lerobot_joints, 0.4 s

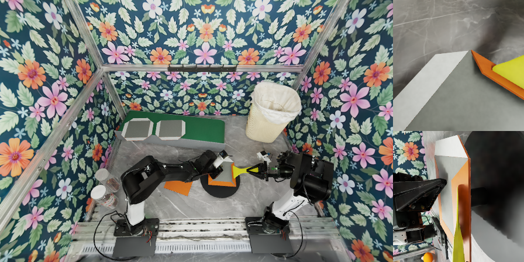R joints -26 97 46 -68 -66 -32, 229 -246 115, 21 91 -37, -7 -36 -93, 7. L joints -56 107 57 12 3 2, 271 -106 89, 40 -68 -61, -86 -51 0, 0. Camera -146 42 898, 64 -2 -77, -2 -100 1
{"right_j1.pos": -25.5, "right_j2.pos": 96.5, "right_j3.pos": 46.0, "right_j4.pos": -67.9, "right_j5.pos": -65.8, "right_j6.pos": -32.1, "right_grip.pos": 8, "left_j1.pos": -55.9, "left_j2.pos": 106.6, "left_j3.pos": 57.0, "left_j4.pos": 12.4, "left_j5.pos": 3.3, "left_j6.pos": 1.8, "left_grip.pos": 0}

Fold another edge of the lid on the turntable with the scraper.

{"right_j1.pos": -23.7, "right_j2.pos": 95.5, "right_j3.pos": 47.1, "right_j4.pos": -61.2, "right_j5.pos": -66.1, "right_j6.pos": -25.0, "right_grip.pos": 0, "left_j1.pos": -56.3, "left_j2.pos": 107.6, "left_j3.pos": 56.7, "left_j4.pos": 12.2, "left_j5.pos": 2.5, "left_j6.pos": 1.1, "left_grip.pos": 0}
